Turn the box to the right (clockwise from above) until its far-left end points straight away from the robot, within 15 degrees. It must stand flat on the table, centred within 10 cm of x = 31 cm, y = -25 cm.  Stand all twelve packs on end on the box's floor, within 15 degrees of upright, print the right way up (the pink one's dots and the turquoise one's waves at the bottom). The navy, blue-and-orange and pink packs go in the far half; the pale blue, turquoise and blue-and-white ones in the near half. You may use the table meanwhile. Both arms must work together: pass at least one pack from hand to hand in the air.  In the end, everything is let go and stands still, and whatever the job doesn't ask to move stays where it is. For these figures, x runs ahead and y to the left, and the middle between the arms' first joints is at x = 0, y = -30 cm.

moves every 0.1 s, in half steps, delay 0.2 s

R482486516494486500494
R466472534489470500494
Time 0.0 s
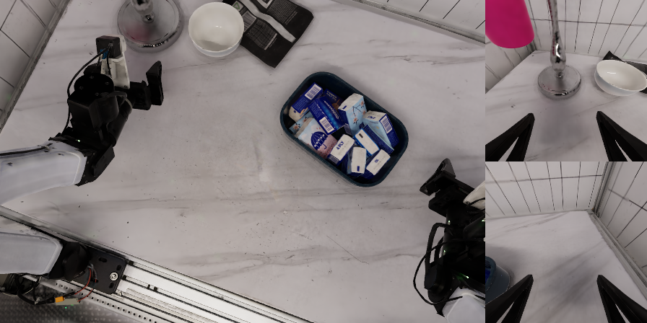C577 R611666283542543580588503452090 L451667341514539591599497486090

R453456549486458499490
R441446557486450499493
R434460553482446501490
R429476547476446500494
R428488542474446502491
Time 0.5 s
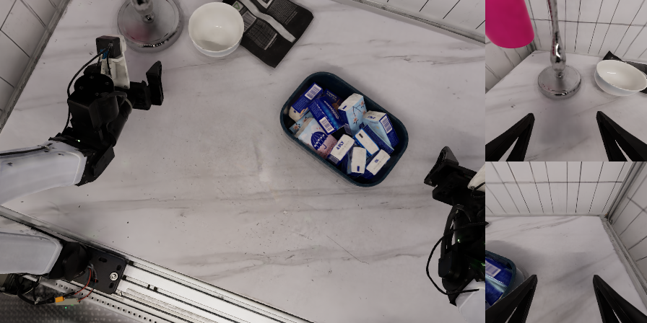C577 R606659292526548584595501470075 L451667341514539591599497486090

R426496544474444502494
R426512541472444502490
R426518538470444503493
R426514538473444503490
R428510537473444503494
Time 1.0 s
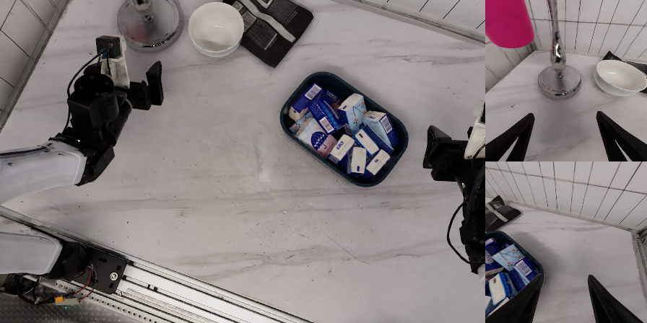C577 R595654303500558582600498501060 L451667341514539591599497486090

R426508535476444503491
R427510532476444503493
R424512530474444505490
R425512528473444503493
R425514525472444505491
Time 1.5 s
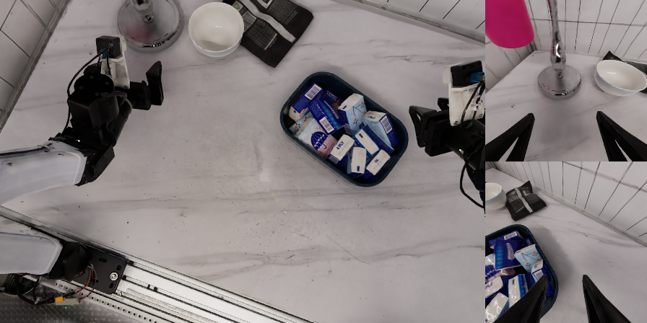C577 R585653314476567570595499532045 L451667341514539591599497486090

R424518521472444505494
R427526513471446507490
R432530503471452507493
R441530495474458507500
R455524481479470506500
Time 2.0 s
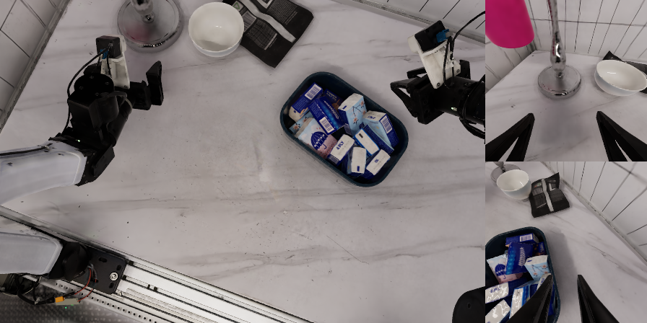C577 R575654325458574552580503559030 L451667341514539591599497486090

R461520481481474506494
R464516484483478508494
R465514494486478508500
R462518491486480508500
R464518487484480509500
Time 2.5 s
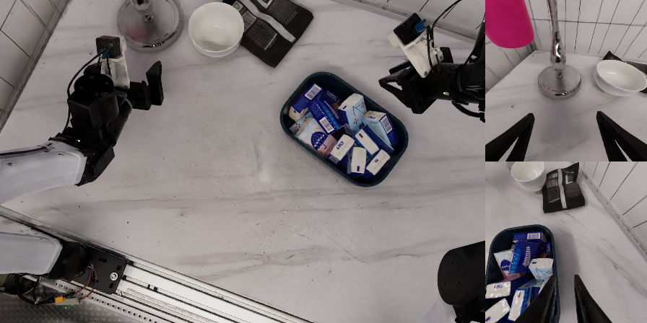C577 R571656327452578541571507570025 L451667341514539591599497486090

R465516489484482509500
R466514490486482508500
R469514485486486508500
R471514478486488508500
R477512475487492509500
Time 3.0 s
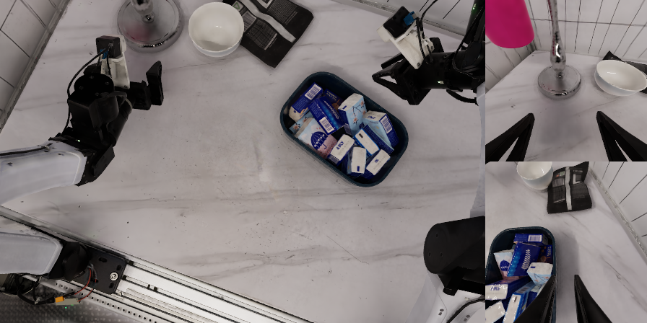C577 R568657330450579535565508575025 L451667341514539591599497486090

R480510478490494509500
R482508484491494508500
R482510484491496508500
R483508488493496507500
R488506492496498504500
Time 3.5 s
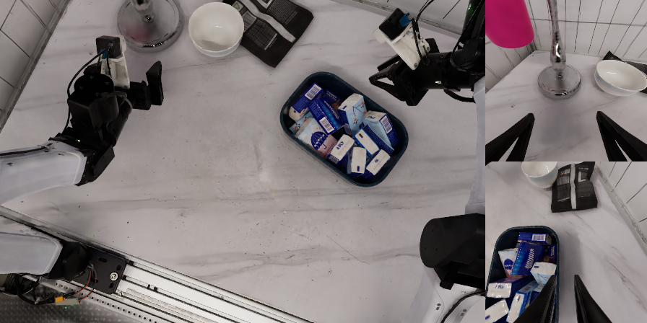C577 R567658328448579532564512576025 L451667341514539591599497486090

R492506494
R497506497
R501504499
hold
hold
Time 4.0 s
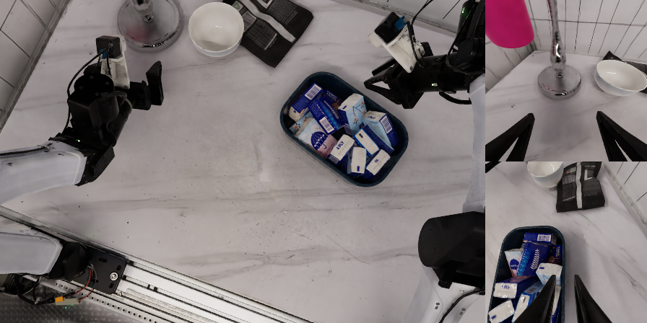C577 R565659327445579529562515577025 L451667341514539591599497486090

hold
R491502505
R480506511500498500500
R464524517
R454540526
R454554529
R463556528
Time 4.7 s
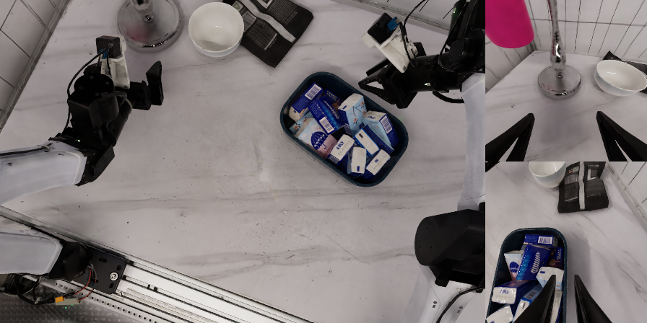C577 R560662328444579527560515578025 L451667341514539591599497486090

R476550530
R491534525503506497500
R495526524503506497500
R495524518503506497500
R494526517502504496500
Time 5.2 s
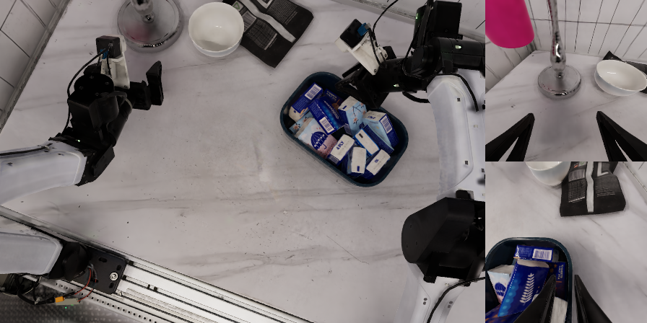C577 R554669331443578527560516579025 L451667341514539591599497486090

R494526514
R494520517
R495520515502504496500
R498520515502506496500
R497522514502506496500
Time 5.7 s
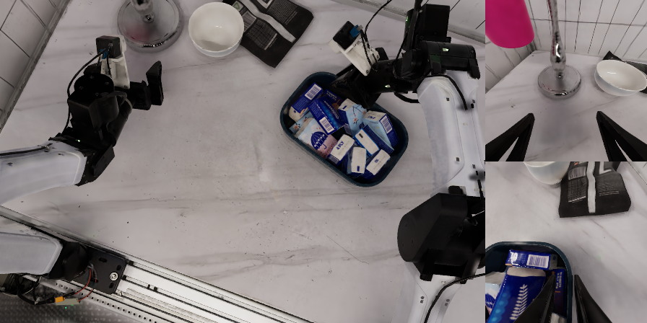C577 R551673332443578527559516579025 L451667341514539591599497486090

R500520511499506496475
R502514511499504496475
R505508509499504496492
R504508507499504496492
R504508507500504494492
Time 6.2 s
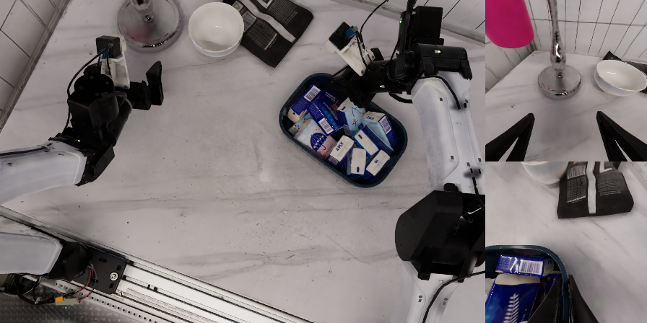C577 R550675333443577528560516579008 L451667341514539591599497486090

R504508507500504494492
R504508507
R505508506
R505508506
R504508504
R503506503
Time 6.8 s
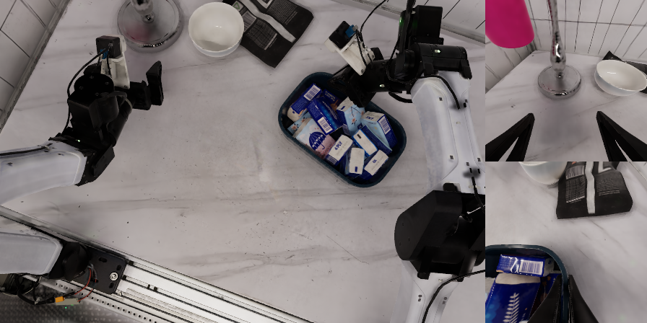C577 R550675334443578528561516578008 L451667341514539591599497486090

R503506503
R503506503
R504506502
R504506502
R504506502
R504506502
R503506500
R503496500
R503486500
R498484486500512497493
R493484471500524500493
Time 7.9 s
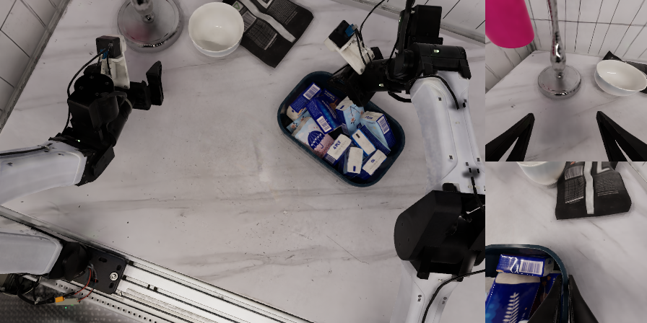C577 R550675334444578528561516577008 L451667341514539591599497486090

R487484460500536500493
R481484455499540501493
R475482455499542501493
R475482452498544504493
R475482449497544506493
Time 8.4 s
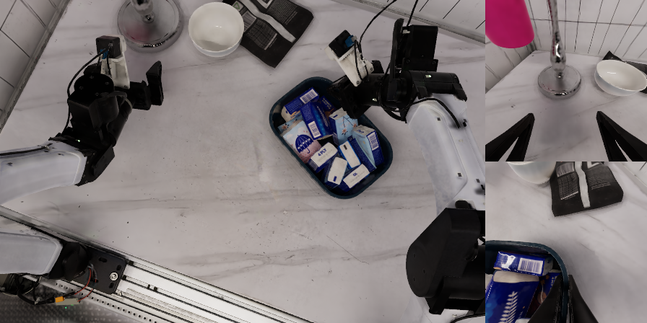C577 R549675328453579540575512565008 L451667341514539591599497486090

R477482448495546507493
R477482448497546508493
R477482445497546508493
R477482442495544510493
R478482441495544510493
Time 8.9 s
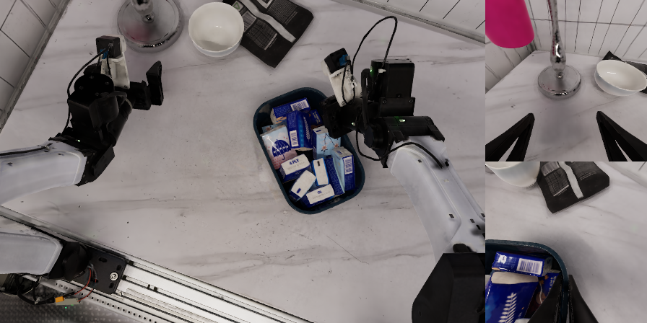C577 R546675319468579553591509541008 L451667341514539591599497486090

R480482440495544510493
R478482438497544511493
R478482438495544513493
R478482438495544513493
R480482440498544513493
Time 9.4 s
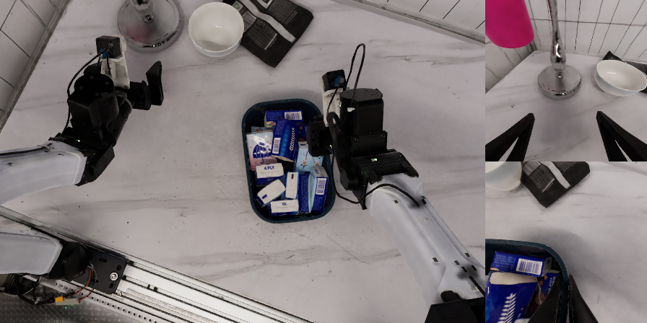C577 R542675310485579560599508514008 L451667341514539591599497486090

R481482438498544513493
R484482439498544513493
R485482443498542513493
R489482453498532513493
R493482457498528513493
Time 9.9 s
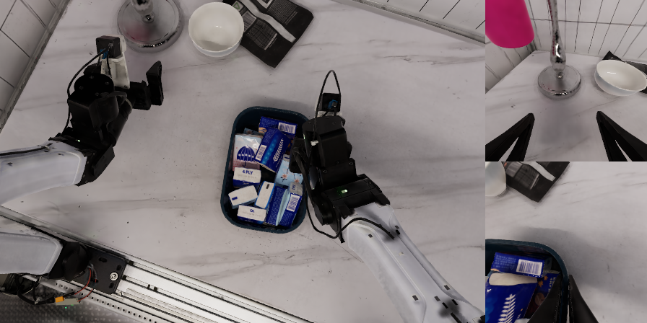C577 R538675301501578563599508488008 L451667341514539591599497486090

R494484462498524513493
R496484463498522513493
R494484464498520513493
R496484469497514511493
R497490476497510511493
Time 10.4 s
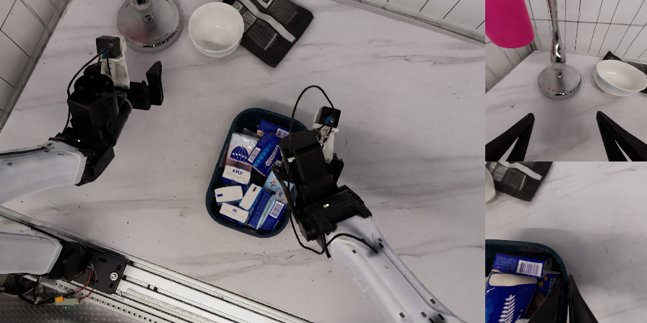C577 R537675297511577563596508473008 L451667341514539591599497486090

R498496480497506511493
R498500480497502511493
R496500481497502511493
R498500483495502510493
R498500483495500510493
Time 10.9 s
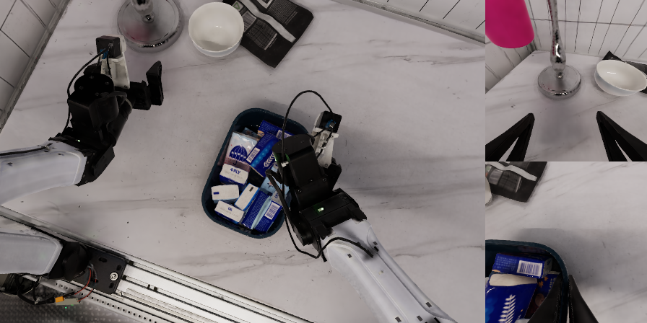C577 R537675296513577563595509470008 L451667341514539591599497486090

R498498483495500510493
R498500483495500510493
R498500483495500510493
R498500483495500510493
R498500483495500510493
R498498483495500510517
R498500483495500510517
R498498483495500510514
R495490491498498510500
R493484495500498508500
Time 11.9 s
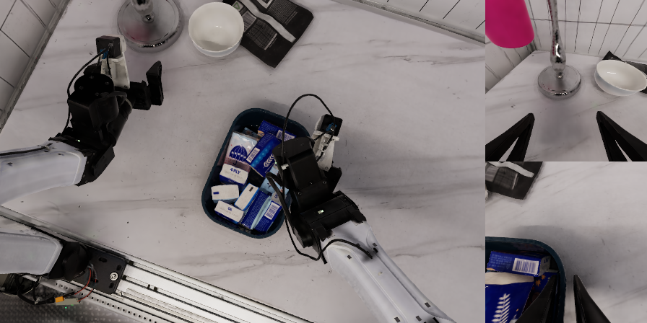C577 R537677294513578561594510468024 L451667341514539591599497486090

R496486498
R499456490
R501426480
R502412479
R502412485
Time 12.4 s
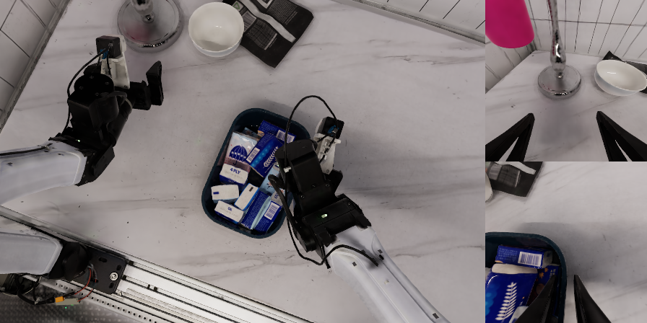C577 R537672291509579560594512469024 L451667341514539591599497486090

R491438478494502500500
R484460468483504499500
R468476456470508503500
R458484446463514507500
R453496437456516508506
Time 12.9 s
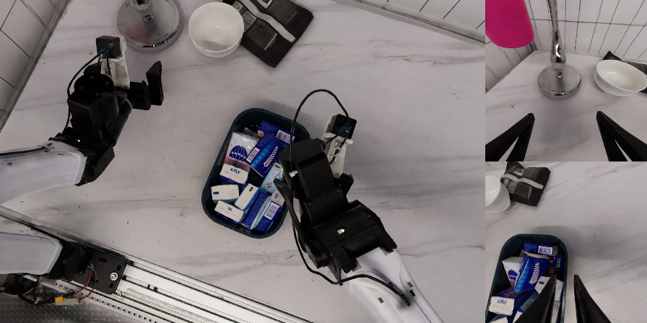C577 R534658287508581558593514467024 L451667341514539591599497486090

R455514427447518508506
R458522422443520506506
R462518423446520506500
R473514438457516504500
R478514447463514501500
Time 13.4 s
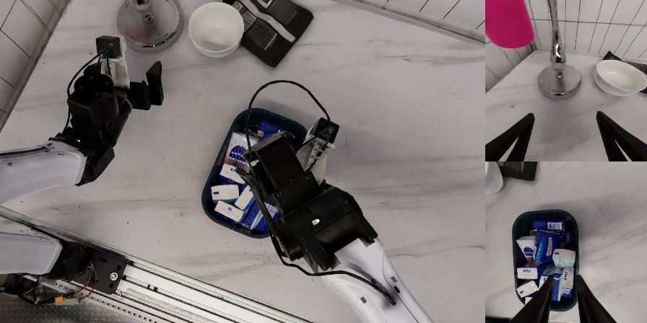C577 R523655277504593535589513456032 L451667341514539591599497486090

R479512454466512501500
R477512461470510500500
R480510467473508500500
R484510471477506499500
R491516481485504498500
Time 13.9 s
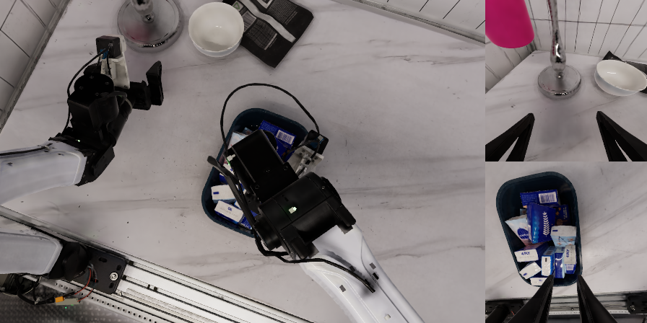C577 R518655269502598518585508448032 L451667341514539591599497486090

R493522487489502497500
R496528493490500495500
R499532496492500494500
R499534496492498494500
R500530497493498495500
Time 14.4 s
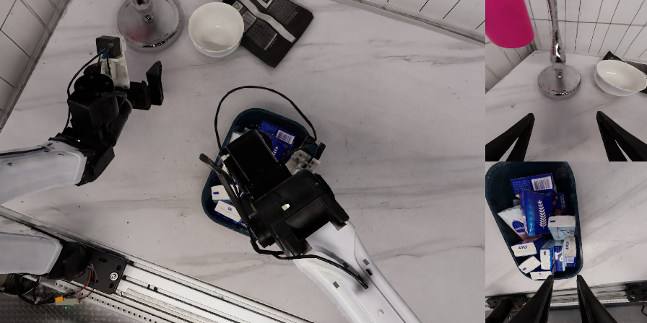C577 R517656267501599514584507445032 L451667341514539591599497486090

R499524499495498494500
R499520501496498496500
R500520500495498494500
R500520500495498494500
R500516500496498496500
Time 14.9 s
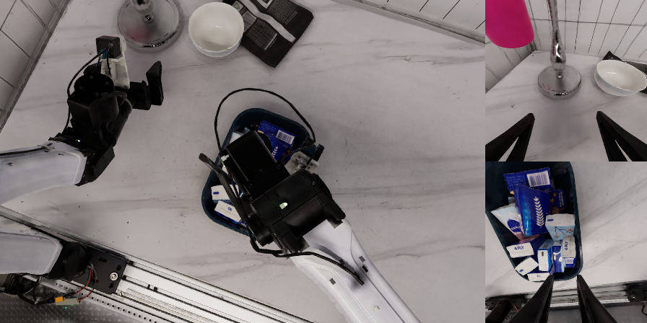C577 R517658267501599512584506445032 L451667341514539591599497486090

R500506500
hold
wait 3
R503504500501498501505
R507506499501496501505
R506514497
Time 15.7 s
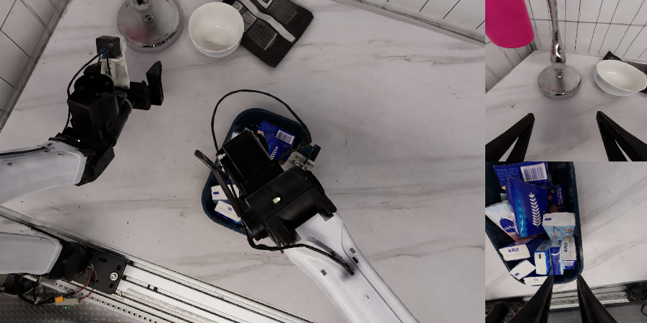C577 R517660267502599510584504446034 L451667341514539591599497486090

R506514500503496503500
R503510503504498504500
R501506504505498506500
R498506504505498506500
R498506504505500506500
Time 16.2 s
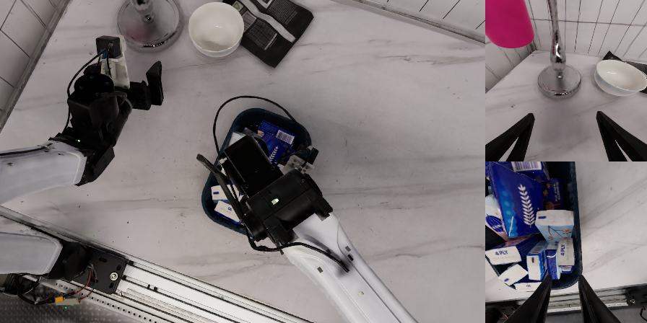C577 R518664266503600509585502448036 L451667341514539591599497486090

R497502506505500506500
R497496506505500506500
R498492504504500504500
R500492503
R501492501
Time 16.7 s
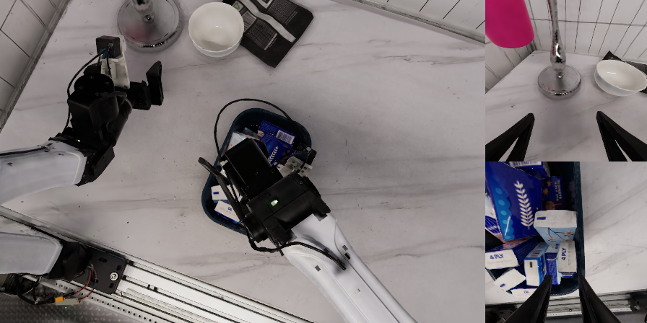C577 R517666266502599510585504448036 L451667341514539591599497486090

R501492501
R501492501
R501492499
R500492500
R500496500
hold
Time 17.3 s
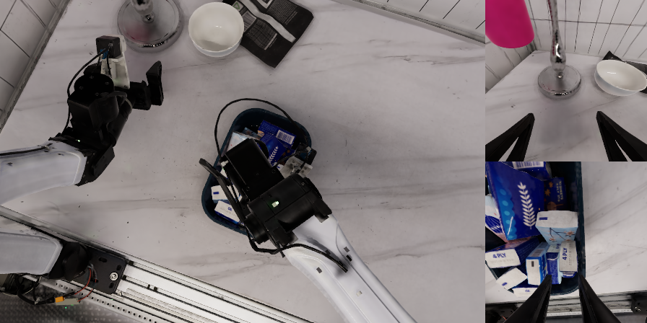C577 R517665266501599512586505448036 L451667341514539591599497486090

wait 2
R501512501
R501522501
R501526501
R498524504
R498522507
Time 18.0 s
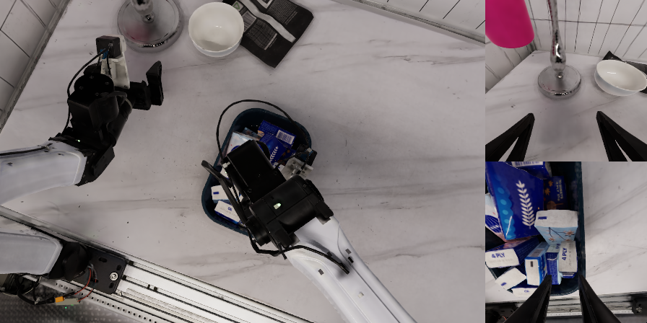C577 R517667266501599511586505448036 L451667341514539591599497486090

R498524507
R500528506
R500530506
R500530503
R500528503
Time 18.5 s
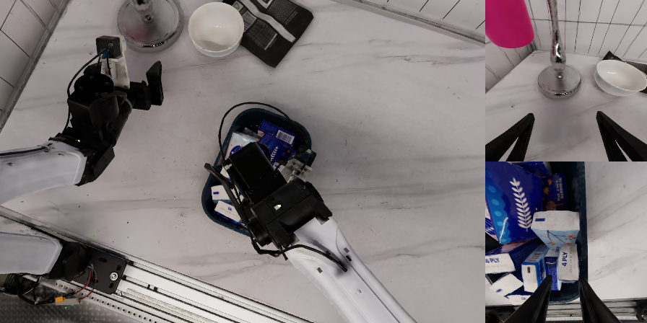C577 R517669267500599513585507448036 L451667341514539591599497486090

R500524500
R500522500
R501520499
R501520499
R501520499
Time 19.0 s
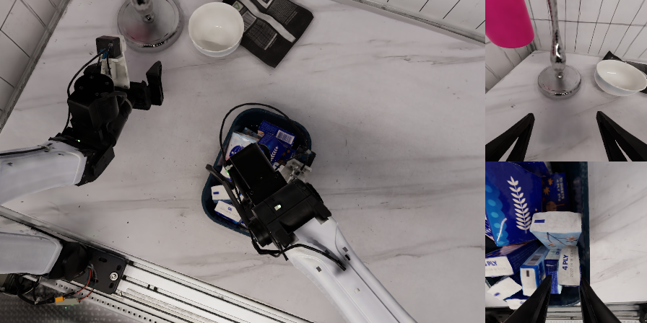C577 R517670267499599514585508449036 L451667341514539591599497486090

R501518499
R500510500
hold
hold
hold
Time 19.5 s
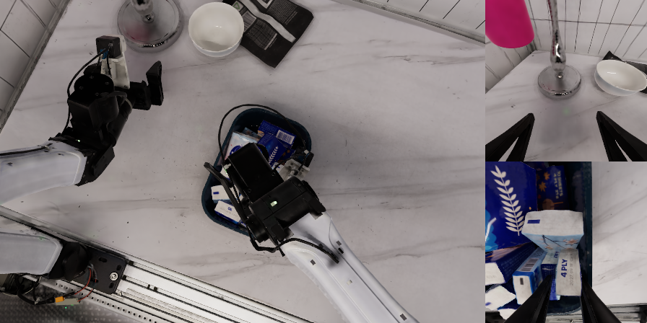C577 R517673267501599512585505448036 L451667341514539591599497486090

R500500500500500500477
R500498500500500500477
R500498500500500500487
R499498501501500501495
R499498501500500500495
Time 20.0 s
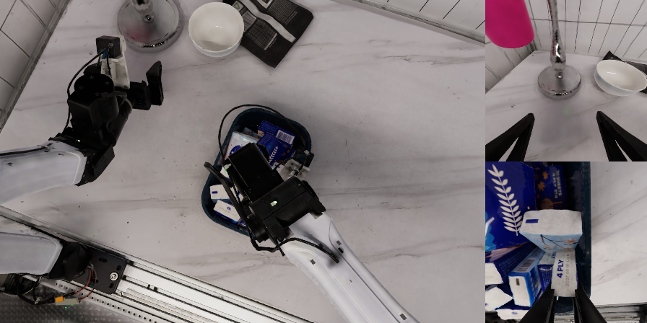C577 R517673267501599511585505448019 L451667341514539591599497486090

R499500501500500500495
R507470505500500500505
R512440508
R515424511
R518408508
R521402502
R521404497
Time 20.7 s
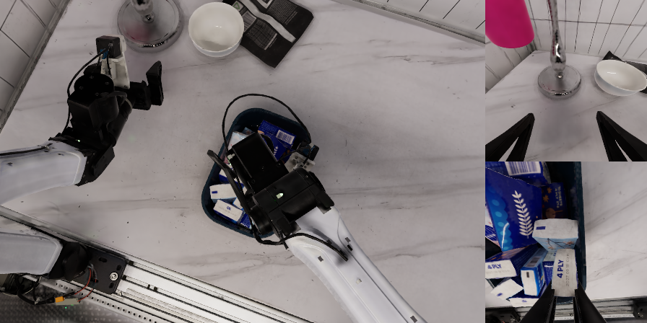C577 R519666269501599511585505448018 L451667341514539591599497486090

R520418492 L511484476496502501500
R518432487 L522470453491504502500
R518442487 L529454435488504505500
R513454488 L518472446490502504500
R520460487507500496500 L512492442483500508500
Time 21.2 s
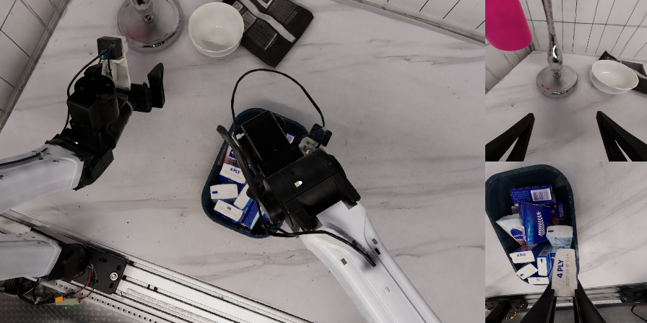C577 R521654271501599511585505448018 L454661336518539590598496482090

R527462486514500492500 L512500437477498510500
R536460486522502488500 L524484426477502510500
R533466489520502489500 L513478450484498506500
R536474494525504485500 L517480454483498508500
R537482496529504481500 L525492447478498512500
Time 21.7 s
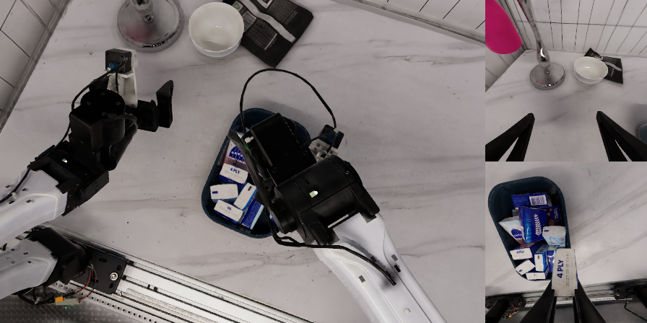C577 R526650269505599515585504448018 L461654325521545587597497478090

R543484493533504477500 L541484435477502513500
R531478498530504483500 L523482454484498509500
R532478503533504483500 L523488460484496509500
R535484506536506483500 L531500457480496513500
R543490499538506479500 L556496451477502513500
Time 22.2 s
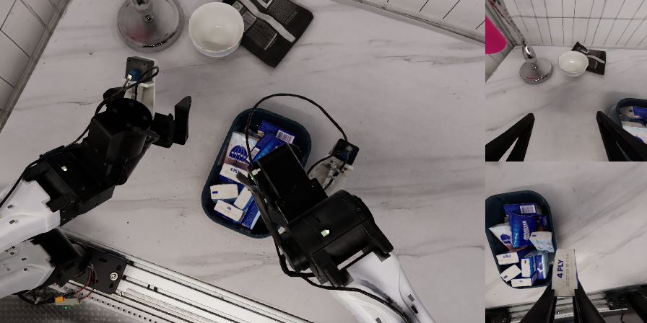C577 R531650266515595527586501448018 L469651316522555580597499474090

R534484504533506486500 L535498467483498511500
R532480508536506486500 L530506470483496511500
R535484508539506483500 L537512466481498515500
R541490503540506479500 L562508461478502515500
R531484507535506484500 L541502473485500511500
